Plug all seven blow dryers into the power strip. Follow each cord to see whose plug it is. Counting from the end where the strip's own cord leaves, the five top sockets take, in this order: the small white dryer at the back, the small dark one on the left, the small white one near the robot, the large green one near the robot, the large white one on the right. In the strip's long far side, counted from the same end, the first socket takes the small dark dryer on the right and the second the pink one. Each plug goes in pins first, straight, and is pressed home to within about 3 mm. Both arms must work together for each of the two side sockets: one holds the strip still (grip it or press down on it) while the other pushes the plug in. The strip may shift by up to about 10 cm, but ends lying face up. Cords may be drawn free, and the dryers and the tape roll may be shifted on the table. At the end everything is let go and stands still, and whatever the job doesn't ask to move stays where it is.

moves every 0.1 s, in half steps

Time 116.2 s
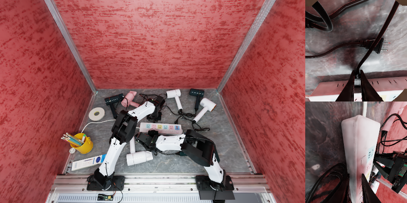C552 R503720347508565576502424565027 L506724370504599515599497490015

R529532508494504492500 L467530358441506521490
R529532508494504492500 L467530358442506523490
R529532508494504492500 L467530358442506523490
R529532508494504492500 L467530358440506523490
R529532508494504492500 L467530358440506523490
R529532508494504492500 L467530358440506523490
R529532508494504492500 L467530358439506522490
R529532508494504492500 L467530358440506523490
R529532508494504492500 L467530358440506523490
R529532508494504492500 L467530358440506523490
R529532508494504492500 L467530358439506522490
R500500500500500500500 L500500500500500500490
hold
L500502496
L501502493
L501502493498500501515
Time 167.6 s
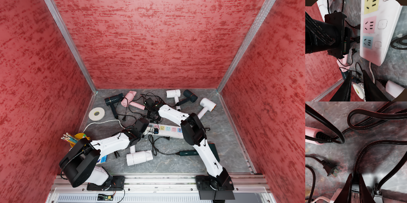C552 R501723377487595530597518487015 L484703352512567573491574434027

hold
hold
hold
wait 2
R503498501500502500490 L520512486
R505498502501504502490 L537526470
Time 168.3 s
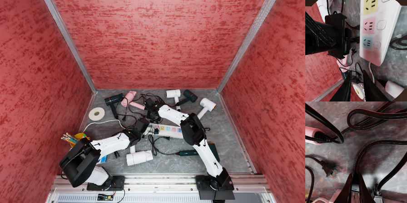C552 R501724377488595530598517487015 L486704351513567573490574434027

R505498502 L553538458
R505498502 L554538460
R503496501 L546534472504492496500
R504496500 L539528485508490494500
R504496500 L523514497510488493500
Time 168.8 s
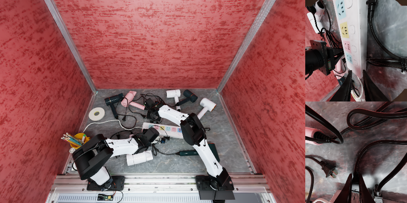C552 R501724377488595530598517486015 L495714342514570570484571432027

R504496500 L513514512509488491500
R504496500 L505514520509490491500
R504496500 L504514521508492494500
R503496501 L503514519506494495500
R503496501 L502508521508494494500
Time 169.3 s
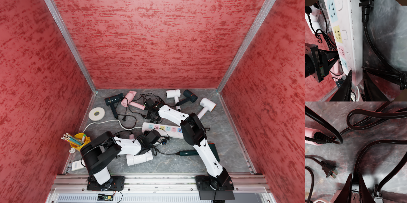C552 R501724377487594531597518486015 L498719342513569571486572432027

R503496501 L502506521508494494500
R503496501 L496506515505494497500
L496506509502496499500
L491510504
L490514503498496501500
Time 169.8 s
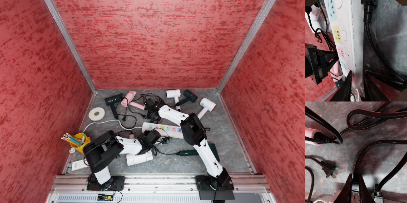C552 R501724377487594531597518485015 L498720343513568572487573433027

L490512503
L490512503
L490512503
L490512503
L490512503
L489512501
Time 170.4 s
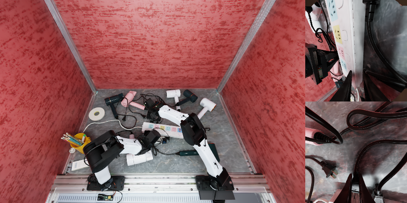C552 R501724377487594531597518485015 L498721344513568572488574433027

R498496501 L490512498
L490512498496498504500
L491512496496498504500
L491512496496498504500
L491512496496500504500
R498496501 L491512496496500504500
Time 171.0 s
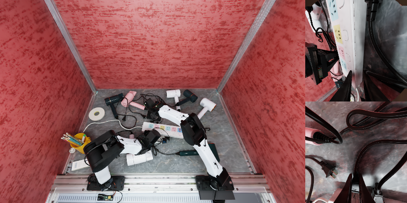C552 R502724377487595530597518485015 L498721344513567573489574434027

R498496501 L491512496496500504500
L491512496496500504500
L490512494496500504500
R497496499 L490510494496500504500
R498498496 L491510496496500504500
R498498496 L491510496496500504500
R500498496 L490510494496498506500
R499500494 L491510496496498506500
R501500493 L491510496496500504500
R501502493 L493510495496500504500
R501502493 L491510496496500504500
R498502492 L491510496496500504500
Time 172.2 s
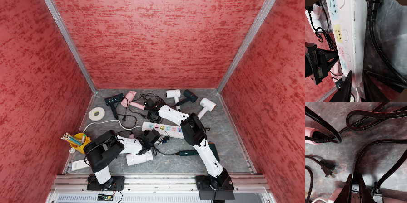C552 R502724376488595530597517485015 L498721344514567573489574434027

R497502490 L491510496496500504500
R498500487 L491510496496498506500
R496500484 L491510496496498506500
R495500482 L491510496496498506500
R495500480 L493510495496500504500
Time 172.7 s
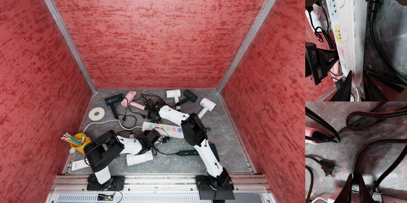C552 R502723376487594531597518485015 L498721344514567573489574434027

R494500479 L493510495496500504500
R494502479 L493510495496500504500
R495502480 L491510496496500504500
R496504484 L491510496496500504500
R498504487 L491510496496500504500
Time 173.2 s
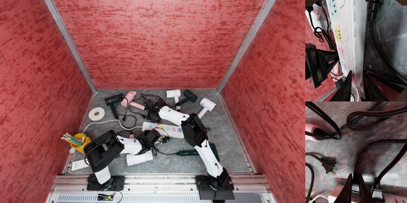C552 R502723374487594531597518485015 L498721344514567573489574434027

R498504487 L491510496496498506500
R498504487 L491510496496498506500
R497502490 L491510496496498506500
R498504492 L493510495496500504500
R498504492 L493510495496500504500
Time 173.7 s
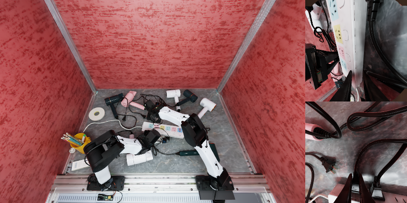C552 R502723374488594531597518484015 L498721344514567573489574434027

R499504494 L493510495496500504500
R497504495 L491510496496500504500
R497502495 L491510496496500504500
R497504495 L491510496496500506500
R497502495 L491510496496498506500
R498502496 L491510496496498506500
R498502496 L491510496496500504500
R498502496 L493510495496500504500
L493510495496500504500
R498502496 L491510496496500504500
R498502496 L491510496496500504500
L491510496496500506500
L491510496496498506500
L491510496496498506500
L491510496496500504500
L493510495496500504500
R496508470490496498490 L488518490494500505500
R493514445479492497490 L485524488492500506500
R491522420471488496490 L484524490492500506500
R489530394462484495490 L482522496494498505500
R489536367452482493490 L483520497494498505500
R489542349445480492490 L482520500496496504500
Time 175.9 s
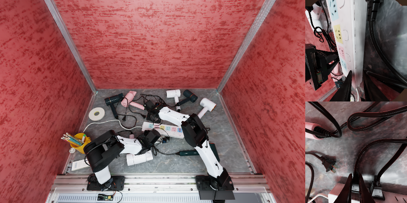C552 R501723373488594532597518485015 L498721344514567573489574434027

R490542351445480492490 L482520500496496504500
R491540361447480493490 L482520500496496504500
R492542356445480492490 L481520498494496505500
R492542359445482492490 L483520497495498507500
R493542358445482492490 L481520498495498507500
R492542359445482492490 L481520498495498507500
R492542359445482492490 L481520498495498507500
R493542358445482492490 L481520498495498507500
R493542358445482492490 L483520497495498507500
R493542358445482492490 L483520497495498507500
R493542358445482492490 L481520498495496507500
R493542358445482492490 L481520498495498507500
R493542358445482492490 L481520498495498507500
R493542358445482492490 L483520497494498505500
R492542359445482492490 L481520498495498507500
R493542358445482492490 L481520498495498507500
R500500500500500500490 L500500500500500500500
hold
R497502495
R496502493
R496502493498498501516
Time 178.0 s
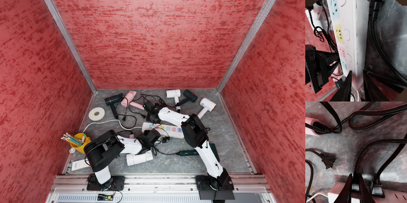C552 R501723372488594531597517485016 L498721345513567573490574434027

R496502493498498501516
R496502493498498501514
R506502499
R507504501
R507504501
R507486505
R507470510
R508440516510502497500
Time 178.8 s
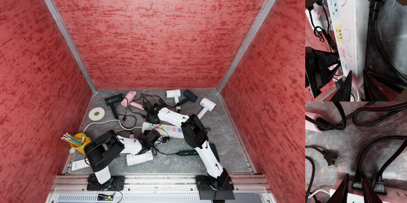C552 R500723370487595530598517488030 L498721345513567573490574434027

R508414525522504495500
R506420530526504498500
R506400544534500501500 L498480492
R513386561539500503500 L498460483
R530394568528490506500 L495440478
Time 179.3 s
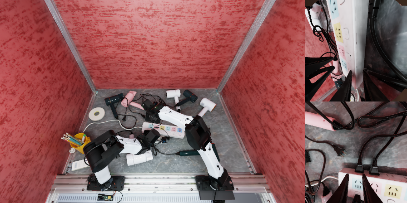C552 R499713367487594531598516491030 L497721344513568573490574433027

R540406570515480512500 L499424476500498496500
R543420568505470520500 L510416493501488484500
R546428569499466525500 L519412511502476472500
R533424562503462532500 L525416528502466463500
R523418555505458536500 L523420533502460459500
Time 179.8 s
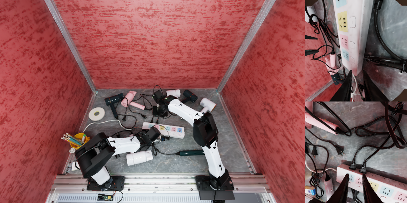C552 R508705372473594519596527506030 L493715342505574567499567426027

R521418550509456540500 L518428536501456457500
R521416550511456544500 L518434536501454457500
R523420551516458546500 L520442535503454456500
R523420551520460548500 L520452535502452459500
R523424551525462550500 L518458536503452461500
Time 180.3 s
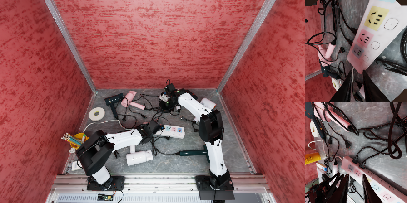C552 R513698374447585504583550524030 L492710347498578563532560427027

R523424551528464551500 L519456538503452461500
R525426550531466552505 L519454538504450460500
R527428549533468553505 L519454538504450460500
R528432551538470553500 L519456538505450462500
R530438550540474554500 L519458538505450462500
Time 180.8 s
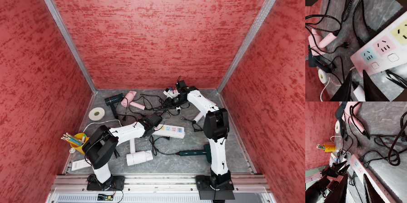C552 R517688377424565497559570540035 L490710353490581557563550440027

R530446550542476553500 L519460538506450463500
R531452549542480553500 L519460538506450463500
R523468542535486538500 L519460538506450463500
R516482537530492525500 L517460538506450463500
R510492533525496514500 L517462538508450467500
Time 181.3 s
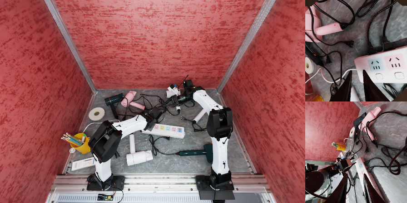C552 R520681380411546496537576552035 L489709359485585550586537464027

R511496535521498507500 L516464537510448470500
R512494537521500505500 L518464536511448472500
R512496537518502504500 L515464535512446474500
R510496533515502504500 L514464536512446474500
R510498529512502501500 L512464537512446476500
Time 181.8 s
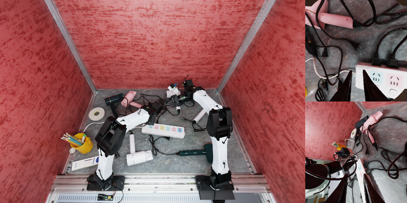C552 R520681381410544497535575557035 L488709364479587544596527491027

R507498519509502500500 L512468537512446476500
R503498510 L511468535511446477500
L511470535511446477500
L510470533512446479500
L510474533512446479505
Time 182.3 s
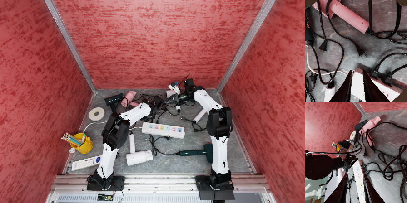C552 R521680384410543500534572560035 L487710370473590535594517529027

R501502497 L511476530511446481505
R501502497 L511480530511446481507
L511482530511446481500
L509484527512450485508
R501502497 L508484525512456487506
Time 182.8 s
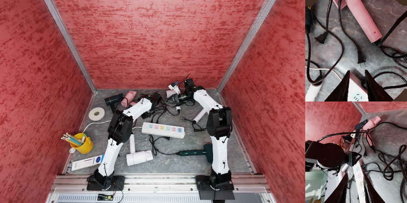C552 R521680384410543500534572560035 L485712376470592526580509559038

L510484520511462490500
L513478516512474492500
L513478516512478492506
L513478516513478494506
L513478522513476494500
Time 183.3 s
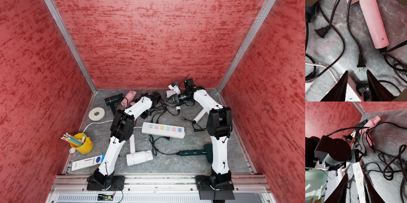C552 R521680384410543500535572560035 L484714378469593521567506574045

L513482522511476495500
L513478516511484495500
L512474510510490497500
L514470506510498497500
L516470510510500497500
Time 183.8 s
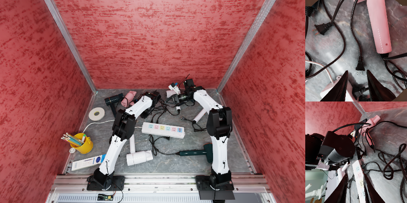C552 R521681384410544499535572559035 L483716379467593518560506580045

L519470511510502497500
L517470512511502499500
L516474510511504499500
L510482506507502501500
L506486504505502502500
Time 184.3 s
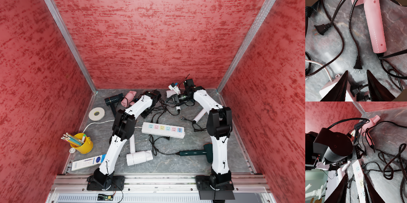C552 R521681384410544499535572559035 L484714380469593520559503580045

L504486504505502502500
L502488504
L500490504
L499490503
L501492502
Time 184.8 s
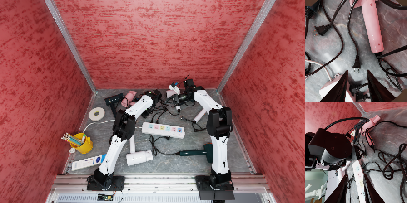C552 R521681384410544499535572559035 L485713381468592521560502580045

L500494500
L500494500
L500494500
L500494500
L500494500
L500496500
L500496500
L500496500
L500496500
L500496500
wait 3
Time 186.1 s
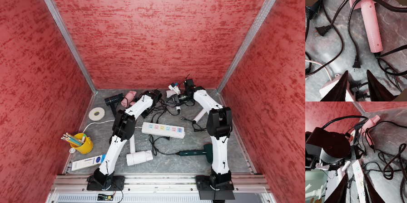C552 R521681384410544499535572559035 L485712381468592522560502580045

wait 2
L503518496500506500500
L505534493500510500500
L505546493500512500500
L511548499501512497500
L513536507503510496500
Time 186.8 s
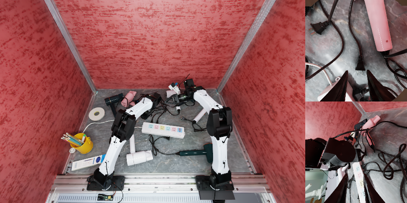C552 R521681384410544500535572559035 L484718378468592521563504578045

L510528511504506496500
L510524511504504496500
L506526508
L503526505
L503528505
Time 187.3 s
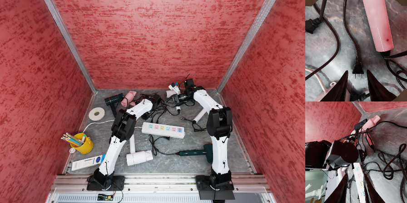C552 R521681384410544500535572559035 L485721380469592524564501577045

L499532503
L500530504
L498528501
L500524500
L499524498
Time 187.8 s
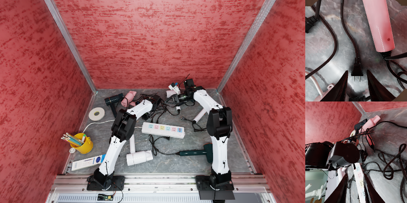C552 R521681384410544500535572559035 L485722380470592525564500577045

L499522498
L497522499
L497522499
L498520496
L500520496
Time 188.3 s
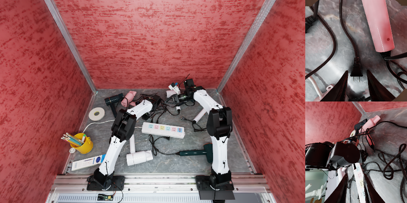C552 R521681384410544500535572559035 L485723380470592526565500576045

L500518496
L498514496
L498514496
L500514496
L500512496
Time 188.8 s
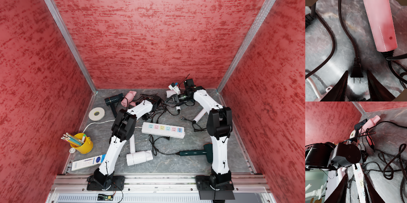C552 R521681384410544500535572559035 L486724380470592525565500576045

L499508498
hold
hold
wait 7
L500502500498500501460
L499502498498500501460
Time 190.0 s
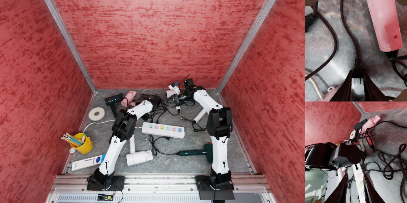C552 R521681384410544500535572559035 L485724379469592523565503576027

L504502503502500499474
L504502504502500499474
L504502504502500499474
L503502505
L503502505
L504502503
L504502503
L502502504
L502502504
L502502504
L502502504
L502502504
L502502504
L502502504
L502502504
L502502504
L504484498
L504464494
L505450488504508498490
L507434483508514498490
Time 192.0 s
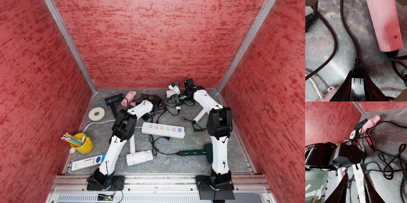C552 R521681384410544500535572559035 L485724379469592523566503576027

L508428480514522497490
L512422479518528495490
L512416485521532494490
L514412497526532494490
L512414501528534493490
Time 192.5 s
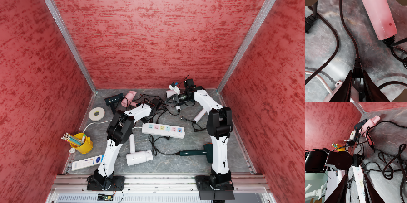C552 R521681384410544500535572559035 L486722374475591532576498565027

L514416502528534493490
L513416503530534494490
L515416504530534494490
L518418504531534495490
L519416506533534495490
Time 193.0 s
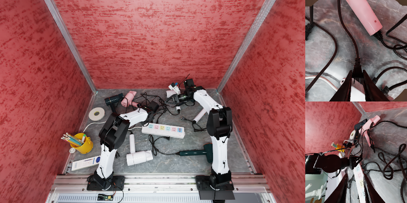C552 R521681384410544500535572559035 L487719372484588544587492549027

L519416506536534495490
L519414506536534495490
L520412508540536495490
L522410509543536496490
L523410506544538498490
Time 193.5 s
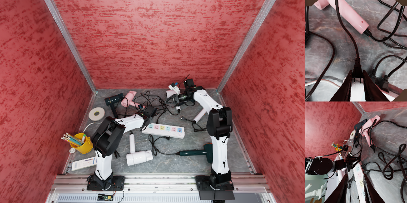C552 R521681384410544500535572559035 L488716370493583556594487532027

L524406508547538499490
L524404508551538499490
L524402508554536500490
R474508484498494501500 L524400508555536502490
R450514467498486501500 L527396509557534503490
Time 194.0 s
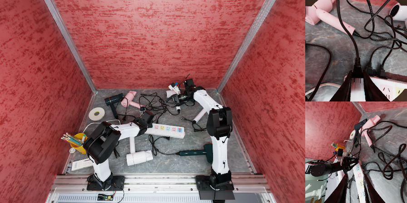C552 R521681383410544499535573559035 L491713367506571571599487504027

R453514468498488501500 L522400513551526499490
R437514460501484502500 L522396513554524500490
R440516461501484502500 L521396512555524502490
R449510470502486504500 L517400507552520501490
R453506472504488503500 L517400507549518500490
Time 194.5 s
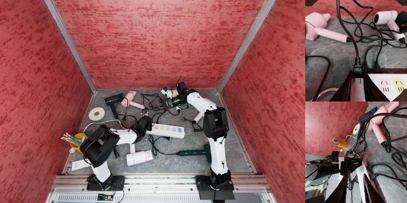C552 R510684376411544490529573562035 L492710365514558580599492488027

R459510476502490504500 L518400509548516498490
R462512479499490503500 L515402508546514497490
R466508481499492503500 L514406506543512496490
R470506486501492502500 L512408505538510496490
R480506492 L510412506533506495490
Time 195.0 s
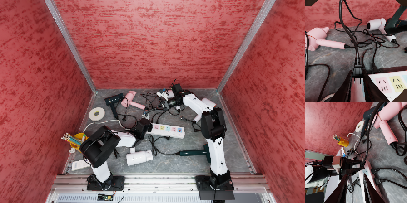C552 R503685371411544485525572564035 L494706365521546586597499477027

R482510496 L510420506526502494490
R481512498 L507424505522500491490
R479514497 L504430504521500492490
R476518496 L504432504518500491490
R478522496 L504434503518500491490
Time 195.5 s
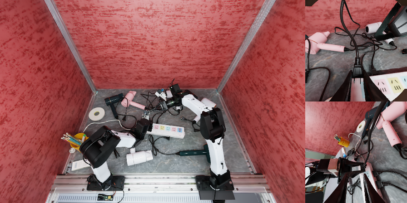C552 R501685371411543485524572565035 L495703366522542588597500476027

R483520497 L501440502516500492490
R490520498 L501454502513500494490
R494518501 L501474502507500496490
R496518500 L500492500
R496516500
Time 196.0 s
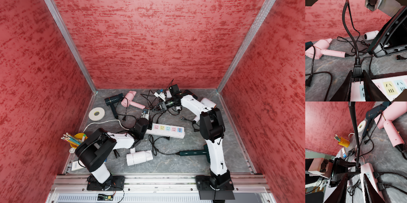C552 R500686370411542485523572565035 L495696366523535591597498476027

R496516500
R496516500
R496516500
R498516501
R501516502
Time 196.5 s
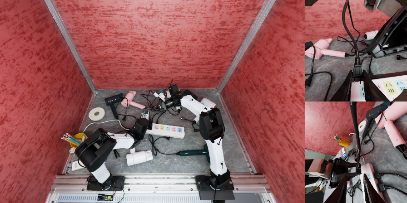C552 R499686370411543484523572565035 L495696366523535591597498476027

R501516502
R501510502
R501506502
hold
hold
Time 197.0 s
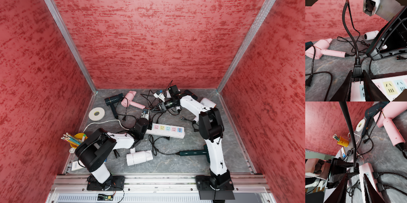C552 R499688370411543484524573564035 L495696366523535591597498476027

hold
R496500500
R493502499501500502500
R488504499502502504500
R485506496
R483502497503502505500
R480492501505502506500
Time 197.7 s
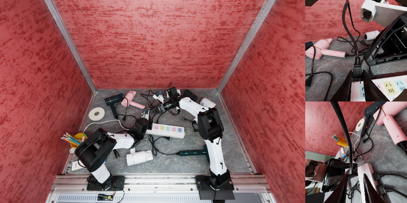C552 R497691370411542484524574563035 L495696366523535591597498476027

R481490503506502508500
R481486503506502508500
R479486502508502507500
R479484502507502505500
R483482502507502505500
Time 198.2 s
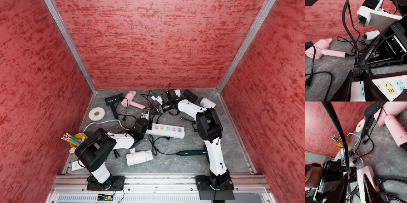C552 R494693369410540486523574563035 L495696366523535591597498476027

R483482502506502504500
R483486502506502504500
R480486501506500504500
R482488500506500504500
R489488501
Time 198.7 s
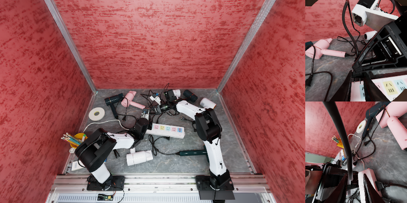C552 R491693369409540486522573564035 L495696366523535591597498476027

R495490503
R497492504
R498492501
R498492501
R498492501
